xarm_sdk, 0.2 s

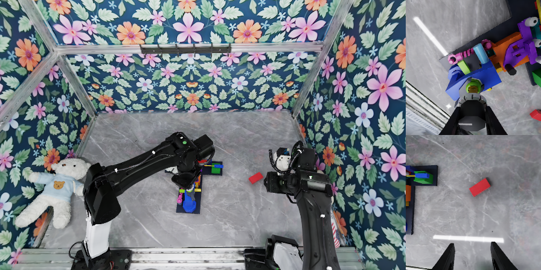R 218 -305 180, 45 18 -88, 0 -98 -20, 42. L 234 -4 141, -1 0 -100, 83 -56 -1, 30. Camera -119 -67 883, 62 1 -78, 0 -100 -1
right.set_servo_cartesian([217.7, -305.3, 179.5, -166.9, -25.9, -6.0])
right.set_gripper_position(388)
left.set_servo_cartesian([234.1, -4.1, 140.6, -179.6, 0.2, 56.1])
left.set_gripper_position(270)

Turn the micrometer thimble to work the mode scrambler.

right.set_servo_cartesian([217.5, -305.1, 179.4, -166.9, -26.0, -6.0])
right.set_gripper_position(392)
left.set_servo_cartesian([234.6, -3.8, 141.7, -179.7, 0.2, 54.0])
left.set_gripper_position(265)
